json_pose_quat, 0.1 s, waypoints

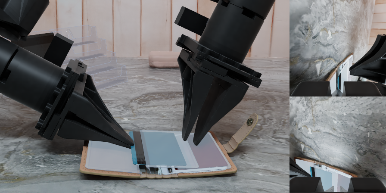R 214 -108 22, -4 42 -91, 9 -90 -42, 12. L 202 -28 17, 7 -87 -49, 4 -49 87, 0. Camera -190 -52 187, 96 0 -29, 0 -100 0
{"right": {"position": [0.214, -0.108, 0.022], "rotation": [0.214, -0.976, -0.050, 0.011], "gripper": 0.012}, "left": {"position": [0.202, -0.028, 0.017], "rotation": [0.503, 0.863, 0.036, 0.021], "gripper": 0.000}}

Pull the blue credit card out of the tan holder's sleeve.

{"right": {"position": [0.212, -0.109, 0.019], "rotation": [0.209, -0.977, -0.048, 0.017], "gripper": 0.013}, "left": {"position": [0.200, -0.014, 0.020], "rotation": [0.509, 0.860, 0.036, 0.015]}}
